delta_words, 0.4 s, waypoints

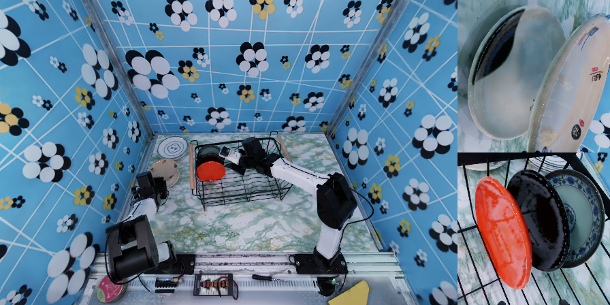R -6 707 520, -67 61 43, 33 -28 90, 33. L -332 799 470, -7 64 76, -8 -77 64, 4. Camera 882, -1 77 64, 100 1 0

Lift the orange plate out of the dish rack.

R left 3 down 11 away 1 tipright 1 close 1 L left 5 down 7 near 2 ccw 2 close 4
